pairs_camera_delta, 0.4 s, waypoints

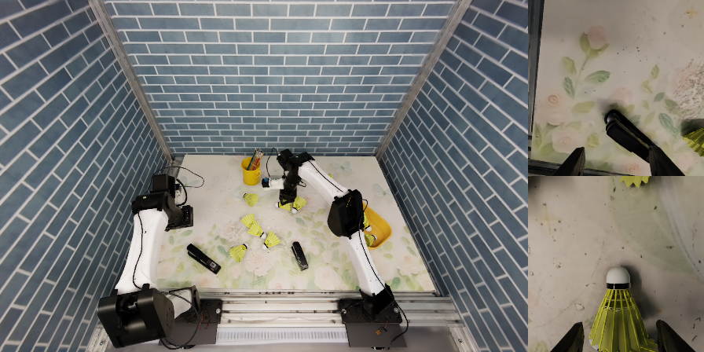R 88 95 969, -21 62 76, 10 -76 65, 57. L -289 164 767, -5 39 92, 99 -13 11, 52. Camera 883, 0 -64 -77

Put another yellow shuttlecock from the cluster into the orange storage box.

R: position x=-10 y=+26 z=+39 rotation rx=+0.0 ry=+0.8 rz=+0.4 grip=+1 | L: position x=+0 y=+0 z=+0 rotation rx=+0.1 ry=+0.0 rz=+0.1 grip=+1
